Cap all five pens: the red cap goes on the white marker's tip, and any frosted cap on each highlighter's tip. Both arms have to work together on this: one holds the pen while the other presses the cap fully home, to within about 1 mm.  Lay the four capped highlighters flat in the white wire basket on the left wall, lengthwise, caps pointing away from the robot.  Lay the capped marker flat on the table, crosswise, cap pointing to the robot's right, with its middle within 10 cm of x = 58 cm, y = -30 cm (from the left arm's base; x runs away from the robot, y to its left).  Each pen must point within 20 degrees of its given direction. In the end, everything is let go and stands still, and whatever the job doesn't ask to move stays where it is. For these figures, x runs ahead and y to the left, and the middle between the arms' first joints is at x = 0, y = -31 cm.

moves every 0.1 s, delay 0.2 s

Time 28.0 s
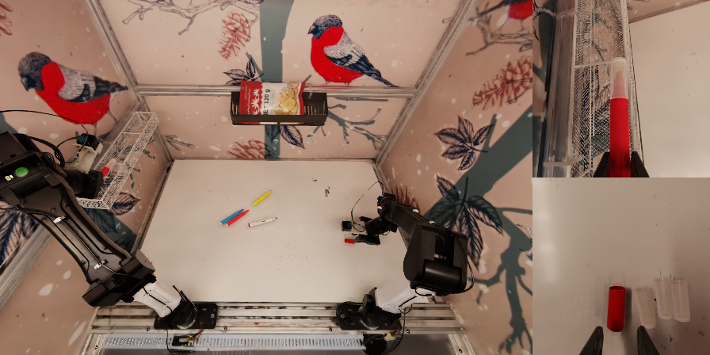C550 R588710345468594510508492599026 L382616349478575563594533493014

L479499501499496505490
L482499502499497505490
L484500501499497504490
L484500501499497504490
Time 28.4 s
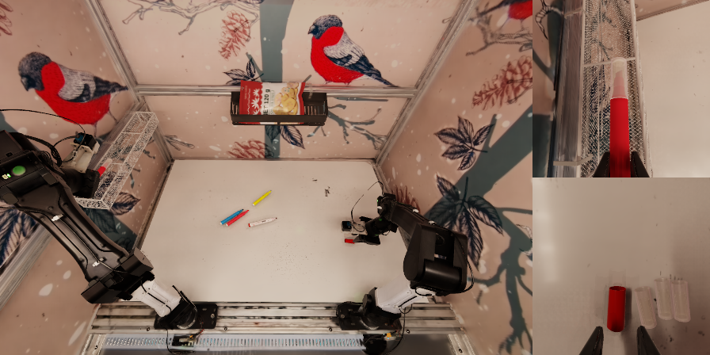C550 R588710345468594510508493599026 L380616349476574563593535494014

L484500501499497504490
L486501501499497503490
L490500501500498503490
L494498501501499503490
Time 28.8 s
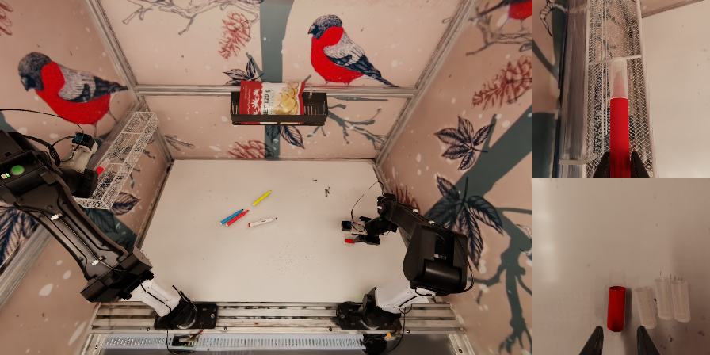C550 R588710345468594510508493599026 L378616349474575561593536495014

L497497501
hold
hold
L502500499
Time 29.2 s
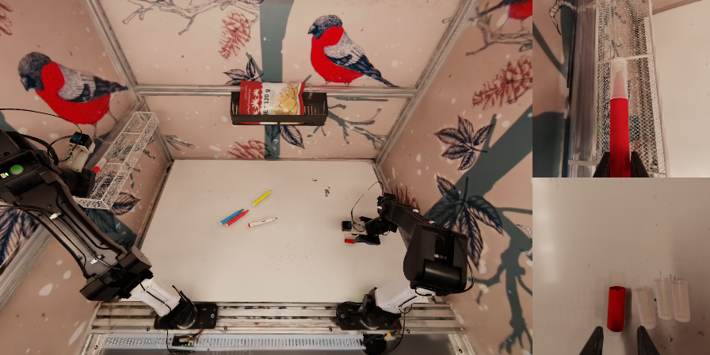C550 R588710345468594510508493599026 L375616350471574561592539496014

L502500499
L502499499
L502499499
L502498499
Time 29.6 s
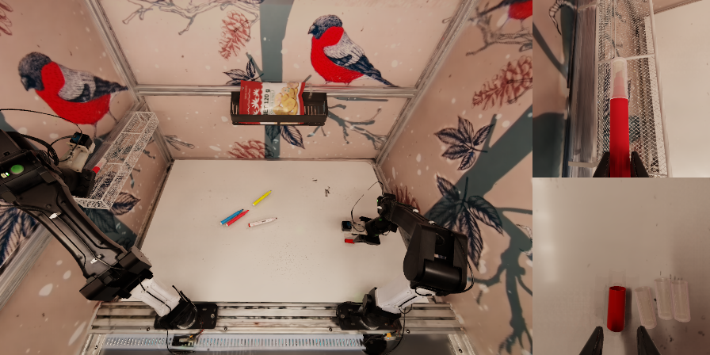C550 R588711345468594510508493599026 L375617350472574561592539496014

L502498499
L502498499
hold
hold
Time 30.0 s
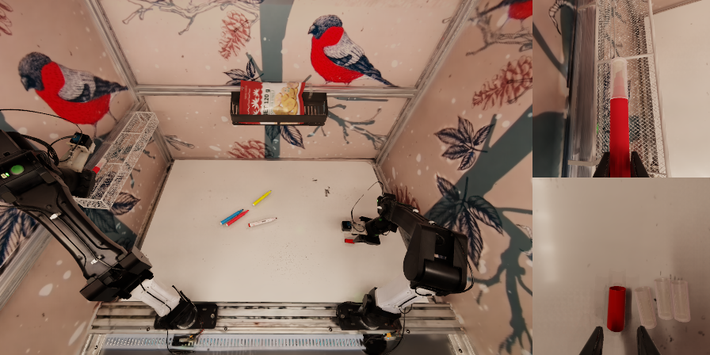C550 R588711345468594510508493599026 L376616349471574561592539496014

hold
L492507502
L484514503
L484517504495501502490
L489514506491503506490
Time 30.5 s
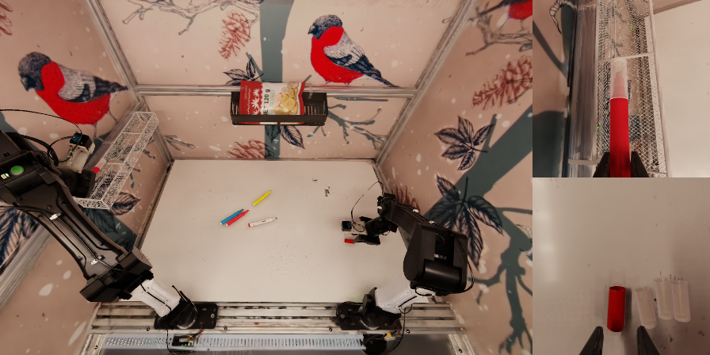C550 R588711345468594510508493599026 L375616349471574561592539496014

L494510507488503509490
L495513508485503509490
L495515508486501506490
L495516507488500502490
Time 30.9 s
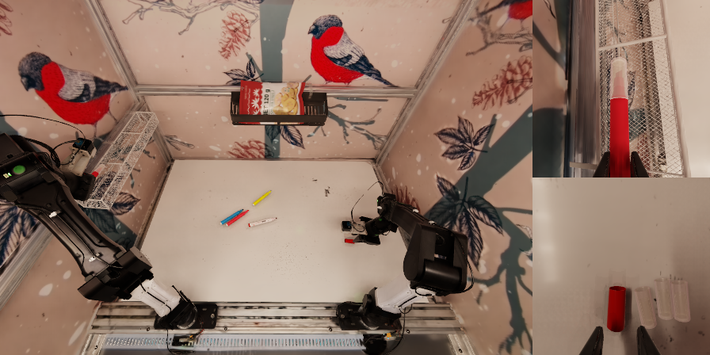C550 R588711345468594510508493599026 L372621349469576557591542494014

L496516508492499498490
L498516511494498495490
L500517513497498493490
L501518513498498492490
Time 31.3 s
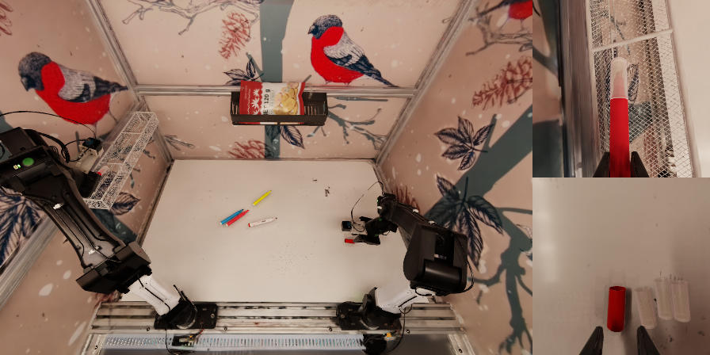C550 R588711345468594510508493599026 L371624352466580550588545488014

L501518511500497490490
L501520512501498489490
L500520513502498488490
L500520514503499489490
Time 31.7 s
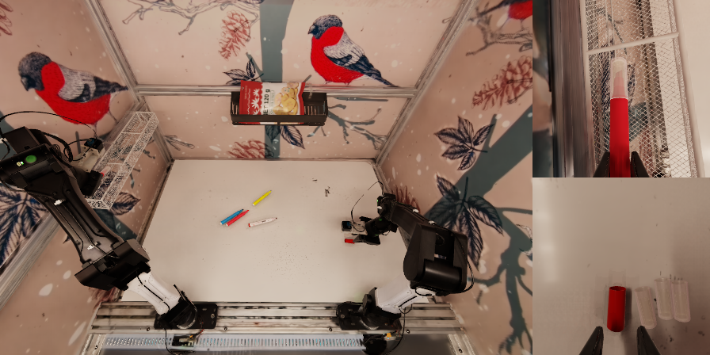C550 R588711345468594510508493599026 L370626354468582548591541490014

L498518512503498489490
L497517511503498489490
L498513510504498491490
L499512509503499492490
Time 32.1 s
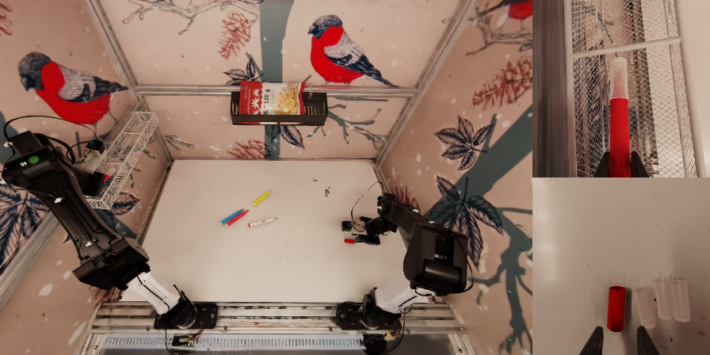C550 R588711345468594510508493599026 L371631356475583549594534491014

L500511508501500493490
L500506506501500495490
L500506505501500496490
L500506505500500496490
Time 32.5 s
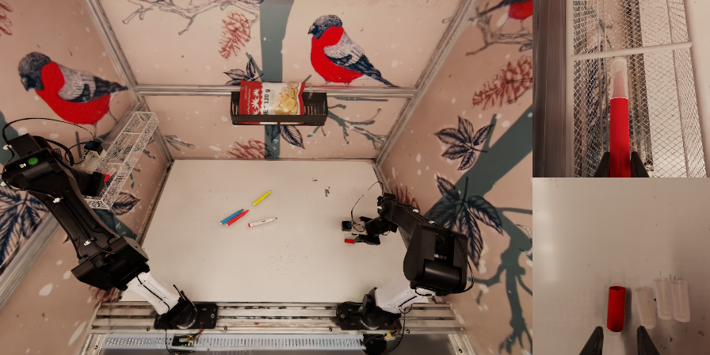C550 R588711345468594510508492599026 L370632357477583551595530493014

L500506505500499496490
L500506504500499497490
L500504502
L500504501
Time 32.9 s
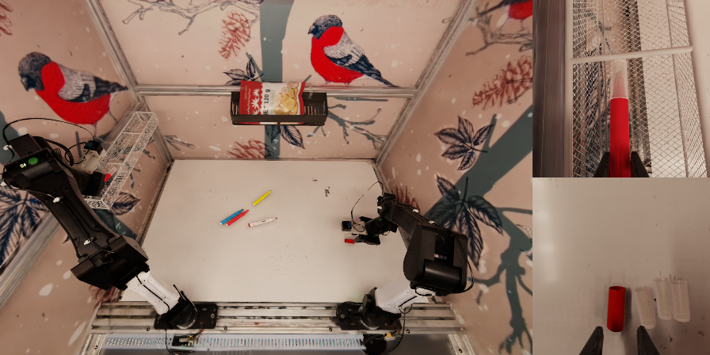C550 R588711345468594510508492599026 L370633358479583552596528494014

L500504500
L500503500
L500503500
L501503500
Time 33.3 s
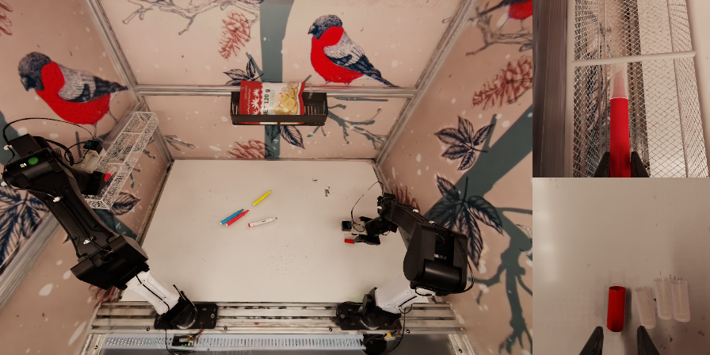C550 R588711345468594510508492599026 L370633358479583552596527495014

L501503499
L501503499
L501503499
L501503499
L501503499
L501503498
L501503498
L501502497
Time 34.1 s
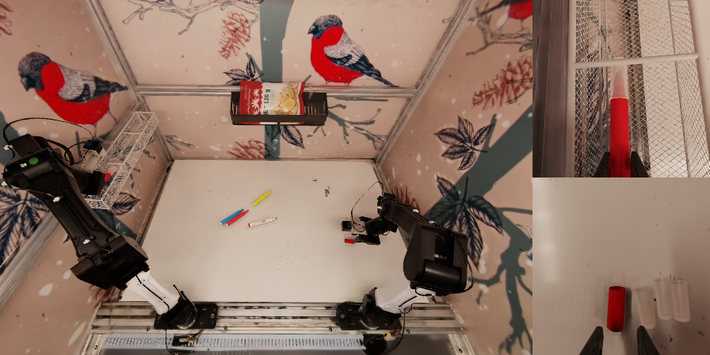C550 R588711345468594510508492599026 L370633359479582553596528495014

L501502497
L501502497498500499514
L501501497498500499509
L502500497498500500507
L498494500
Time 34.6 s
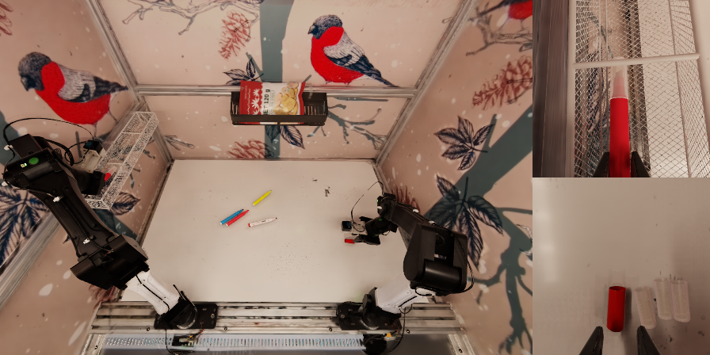C550 R588711345468594510508492599026 L370634358480583552596526494019

L501480498505500506500
L505471495508501508500
L510460491511501511500
L516449486513501513500
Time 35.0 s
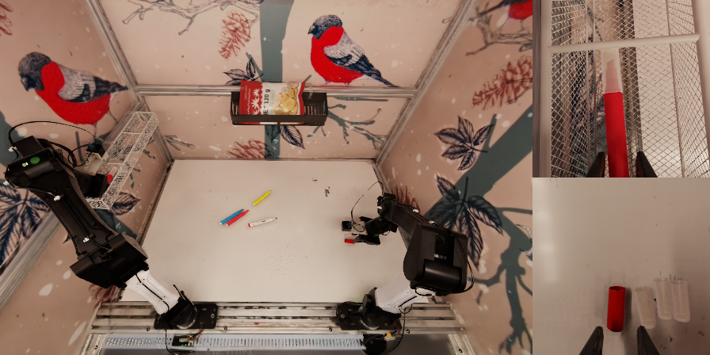C550 R588711345468594510508492599026 L371636357482586548597524494023

L520442483515501515500
L522441483516501516500
L529451493514506513500
L536460505511510510500
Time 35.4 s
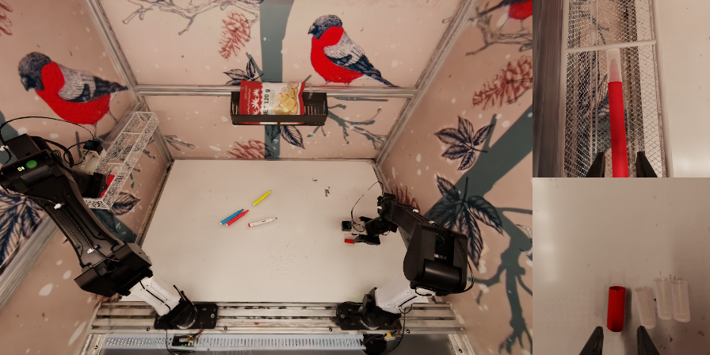C550 R588711345468594510508492599026 L376627353476581554595531496023

L528471510509510508500
L530478516507512506500
L532480517507513505500
L540480521508516505500
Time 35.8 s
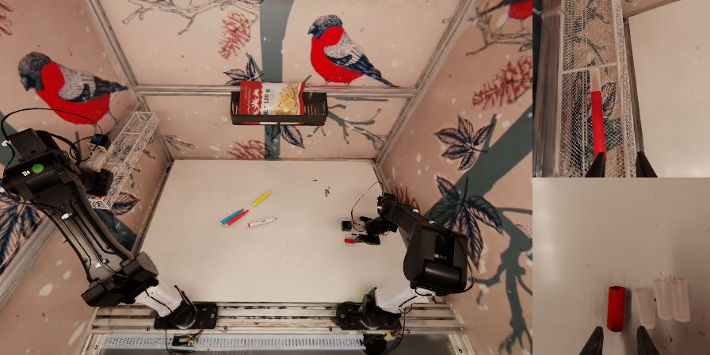C550 R588711345468594510508492599026 L385620353476576560593536490023

L532480516508513505500
L532485513508512504505
L535490512508513503505
L541494515508515503500
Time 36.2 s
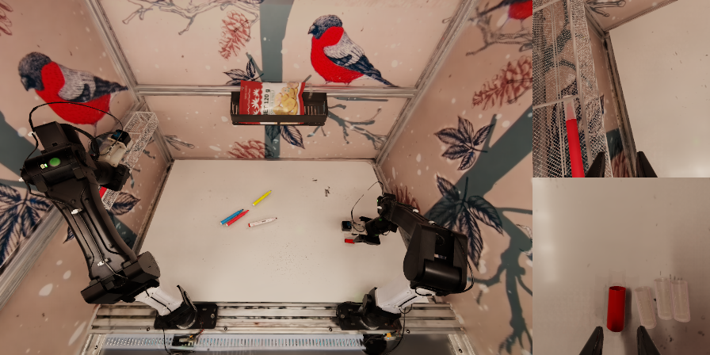C550 R588711345468594510508492599026 L395620358485577562591536478023

L530487514510512504500
L526490512511510503500
L527496510511509501500
L530500509510510500500
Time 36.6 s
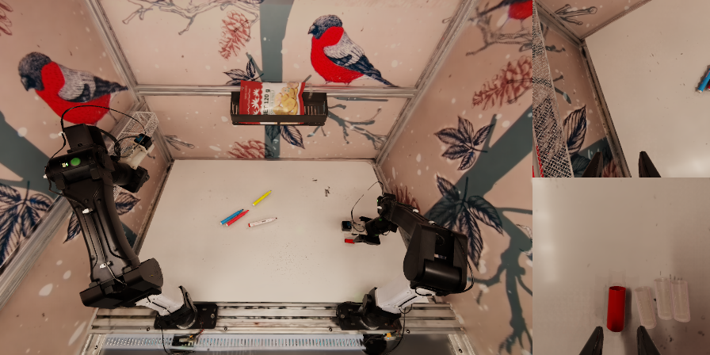C550 R588711345468594510508492599026 L407625361494579561588533466027

L534500511511511499500
L533500512512511499500
L536504513512512497500
L527494512513509498500
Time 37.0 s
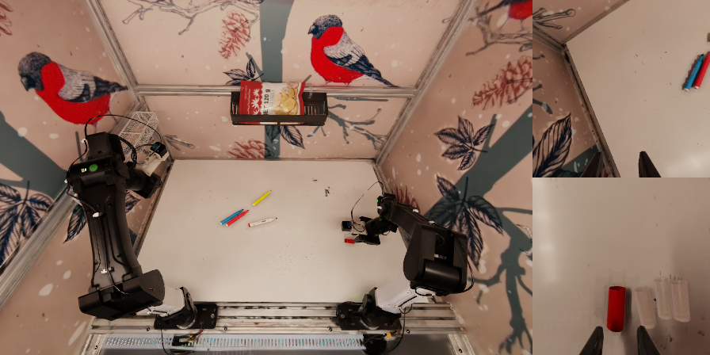C550 R588711345468594510508492599026 L415634361501581559585530457027

L527493513513509497500
L529496514513510497500
L537503513511512496500
L530497512511510496500
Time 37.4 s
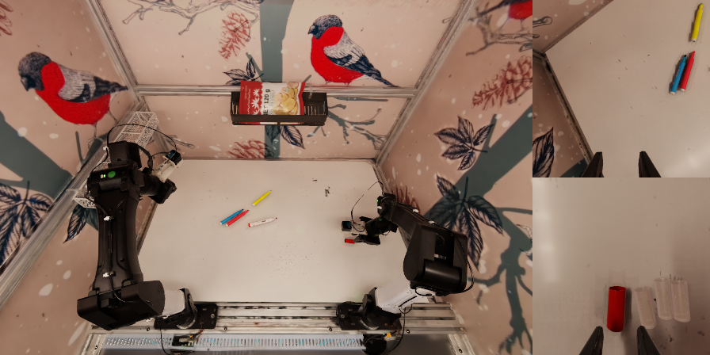C550 R588711345468594510508492599026 L424641362509581558582527449027

L529496513512509495500
L531497513512509495500
L538504512511511494500
L531496512512510495500
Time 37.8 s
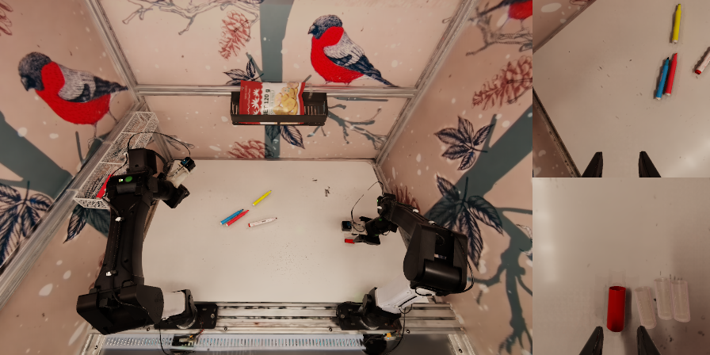C550 R588711345468594510508492599026 L431648362515582555578524442027

L529496514512509494500
L531497515512510494500
L539503514511512493500
L532497512511510493500
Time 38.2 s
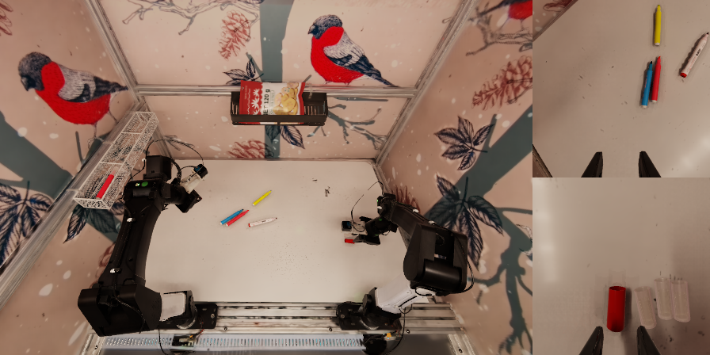C550 R588711345468594510508492599026 L441657363524582552573520435027

L531497514511509493500
L533499515510510492500
L540506514509512492500
L533502514508510492500
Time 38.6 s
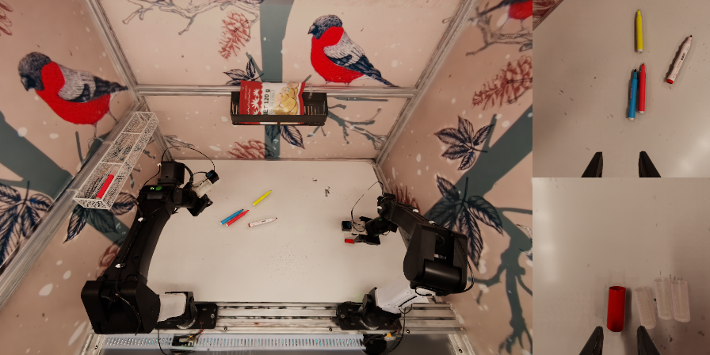C550 R588711345468594510508492599026 L450664363531581549567518428027

L532504515508510492500
L534504516509510491500
L541510515508512491500
L534504514507510491500
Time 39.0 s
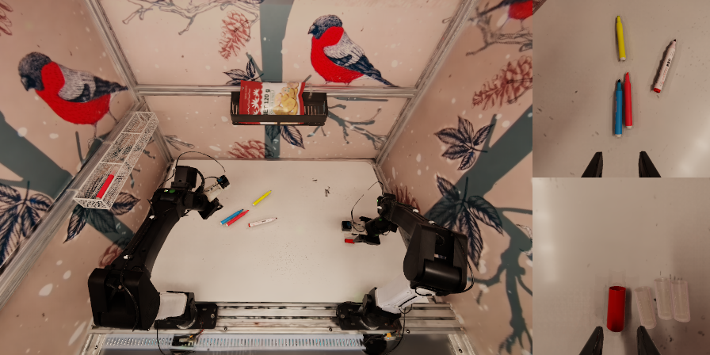C550 R588711345468594510508492599026 L458672364538581545561515422027

R500501501500502500500 L534502516508510491500
R500502501499504500500 L536503516508510490500
R500503502499505500500 L542509514507512490500
R500503501499505500500 L535504512507510491500
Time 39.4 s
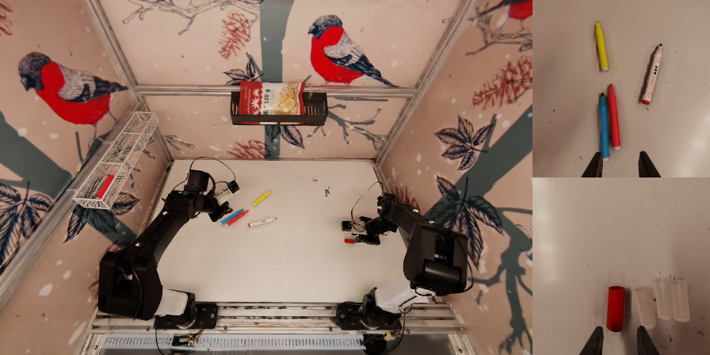C550 R588711345468594510508492599026 L466679365544580541556512418027

R500503500499504500500 L535503513507510490500
R500502499 L537503515508511490500
R500502499 L543510514507513489500
R500502498 L536506511506510490500
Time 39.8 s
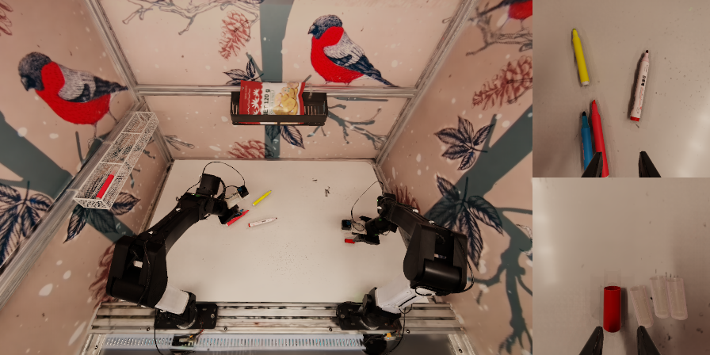C550 R589711346469594511512492599026 L476687366551579535548508412027

R500502498 L535505511506510490500
L537504513507511489500
L540508514506513488500
L535504512506511489500
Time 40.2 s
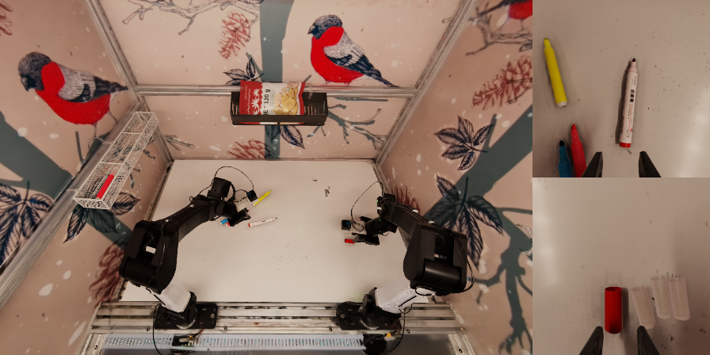C550 R588711346469594511513493599026 L483695366555578529541505409027

L527500513508508490500
L521495514510506491500
L518498512509505491500
L515501508507505492500
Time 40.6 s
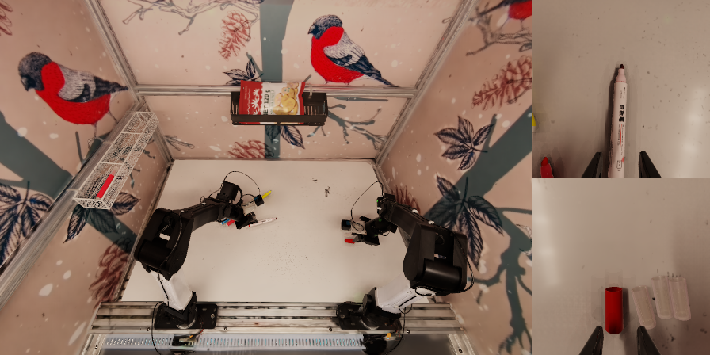C550 R588711346469594511513493599026 L491704367560576523534501406027

L514500507507505493500
L514496508507504493500
L514494508507504493500
L514494507507504493500
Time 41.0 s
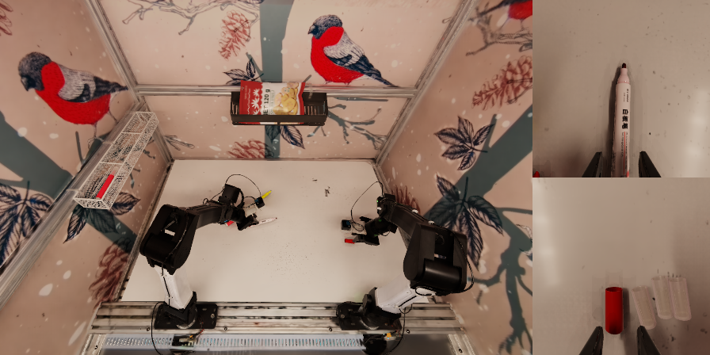C550 R588711346469594511513493599026 L492709367562575523534502406027

L513495507506504493500
L513495506506504494500
L513492506506504494500
L512489506506504494500
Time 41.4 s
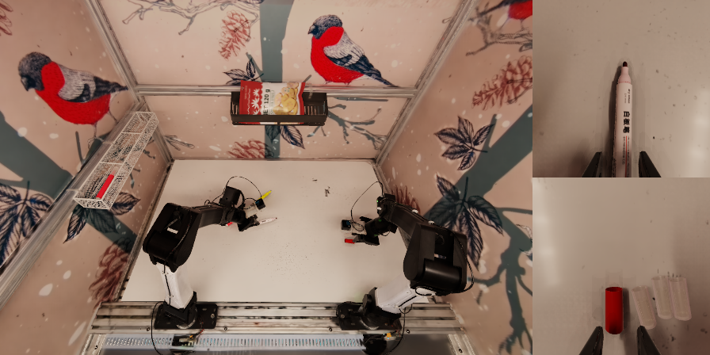C550 R588711346469594511513493599026 L492711368562575524533503406027

L512488506505504494500
L511488506505504494500
L511488506505504494500
L511487506505503494500
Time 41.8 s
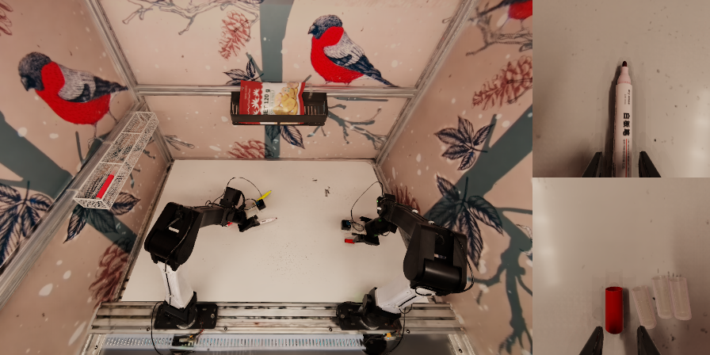C550 R589711346469594511513493599026 L493713368562575524533503406027

L510487506505503494500
L508490505504502496500
L505492504503502497500
L502494503
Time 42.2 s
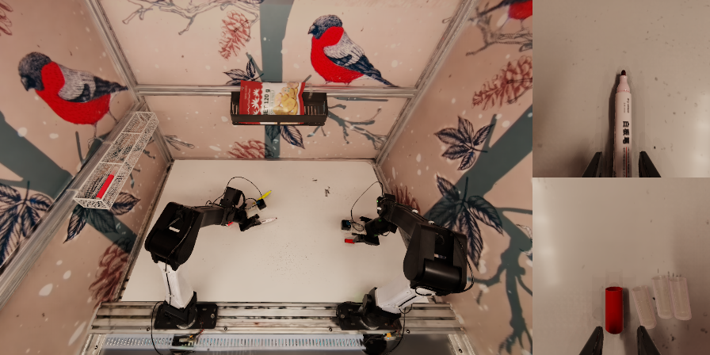C550 R589711346469594511513493599026 L495711368565572525531504405027

L501496502
L500497502
L499497503
L499497502
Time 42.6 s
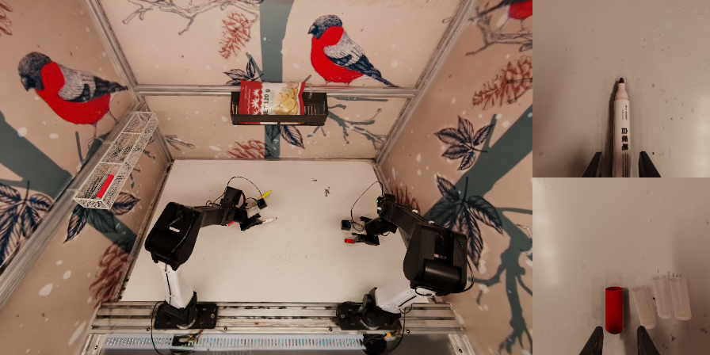C550 R589711346469594511513493599026 L496710368567570524530505405027

L499498502
L499498501
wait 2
R500502499499500501500 L501501501
R500504498498500501500 L503504501499500501500
R499507497496500501500 L502508501498500501500
R498511495495499502500 L501512499496500502500
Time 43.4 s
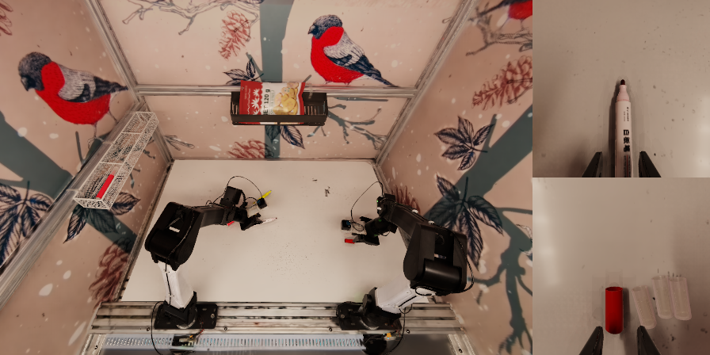C550 R589711346469594511513493599026 L496710369567570525529506405027

R498512495494500502500 L500518495495500502500
R498511495494500502500 L499521493494499503500
R498510495495500502500 L498520492494499503500
R499507497496500501500 L499517493495499502500
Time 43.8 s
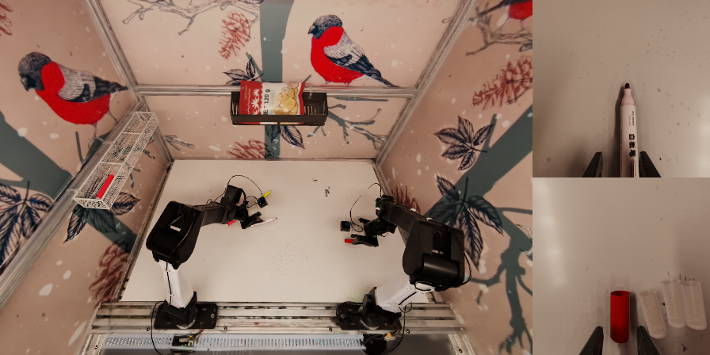C550 R588714344468594506513498599026 L496710370567570525529506405027

R499506497497500501500 L498518493494499502500
R498507496496500501500 L497520493494499503500
R498508496496500502500 L497521492494499503500
R499507497496500501500 L498517493495499502500
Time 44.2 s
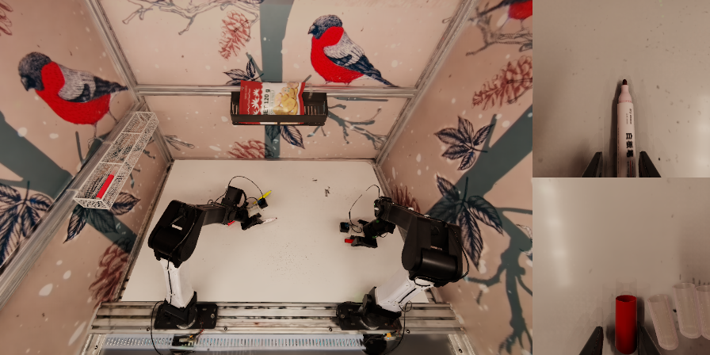C550 R588716343467594503513501599026 L497711370567570524529504404027

R499504498 L498514494495499502500
L498513494496499502500
L498513494496499502500
L498513494496499502500
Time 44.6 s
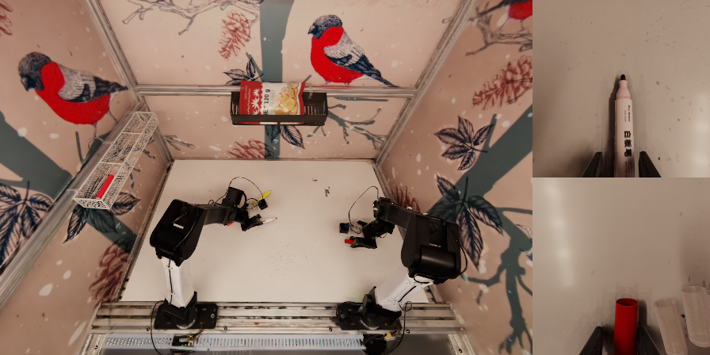C550 R588718342466594501513504599026 L496713369567571522529503404027

L498513495496499502500
L498511495496499502500
L498508496497499502500
L498504497
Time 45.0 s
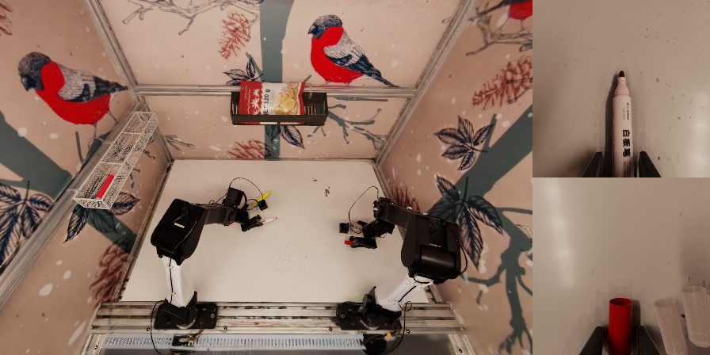C550 R588718342466594501513504599026 L496715368566572521529502404027

L498503498
L498503497
L498503497
L498503497
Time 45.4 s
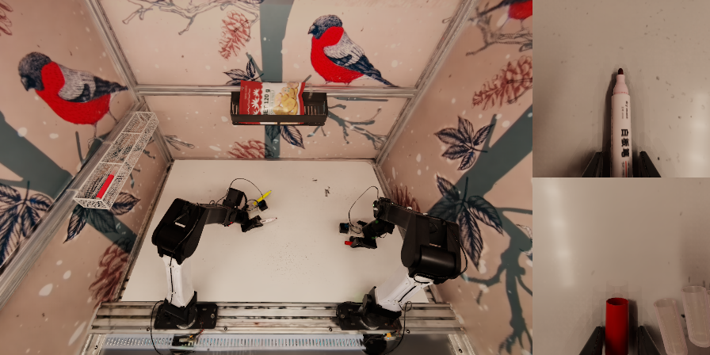C550 R588718342466594501513504599026 L496716368566572521529501404027

L498503497
L498503497
L498503498
L498503498
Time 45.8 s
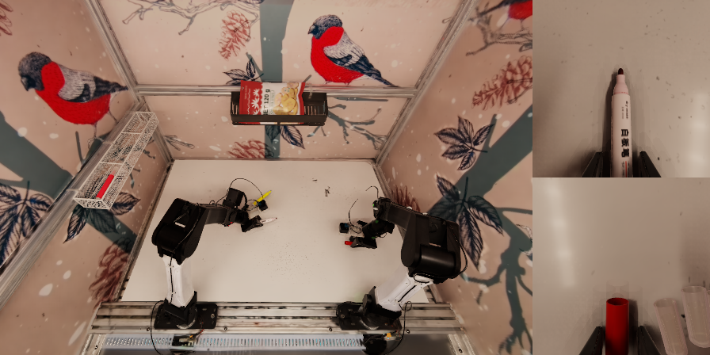C550 R588718342466594500513505599026 L496716368566572521529501404027

L498503498
L498503497
L498503497
L498503498
L499503498
L498503498
L498503498
L498503498
R500501499500500500473 L499503498499500501473
R500500500500500500473 L499502498499500501473
R500500499500500500485 L499501497499500501486
R500499500501500500485 L499500498499500500486
